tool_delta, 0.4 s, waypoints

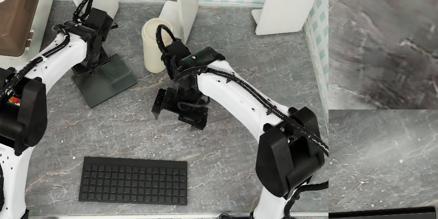R 82 764 280, -17 97 -18, 95 11 -29, 92. L -180 833 485, -20 94 28, 83 1 55, 59. Camera 851, 6 92 38, 100 -7 0

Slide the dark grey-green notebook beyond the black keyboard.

R503497489503505504501 L455495488504486489501
